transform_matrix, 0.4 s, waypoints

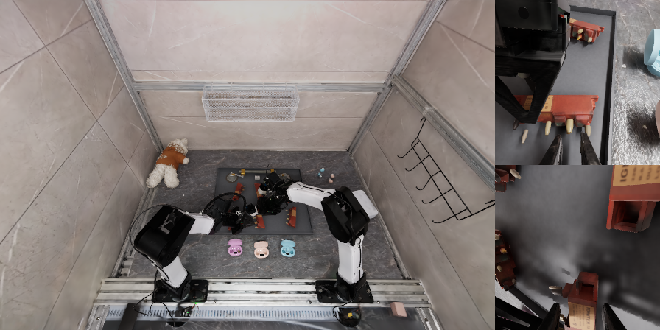R 313 -2 36, -4 49 -87, 17 -85 -49, 38. L 261 41 48, 16 -81 -57, -98 -21 1, 16. Camera -121 62 902, 64 0 -77, 0 -100 1
right matrix: 0.984 0.173 -0.035 0.313 0.167 -0.853 0.495 -0.002 0.056 -0.493 -0.868 0.036; gripper: 0.038
left matrix: 0.128 -0.978 0.163 0.261 -0.553 -0.207 -0.807 0.041 0.823 0.014 -0.568 0.048; gripper: 0.016

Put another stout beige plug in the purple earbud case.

right matrix: 0.985 0.169 -0.039 0.310 0.166 -0.857 0.487 -0.002 0.048 -0.487 -0.872 0.033
left matrix: 0.138 -0.976 0.170 0.262 -0.560 -0.219 -0.799 0.043 0.817 0.015 -0.576 0.047
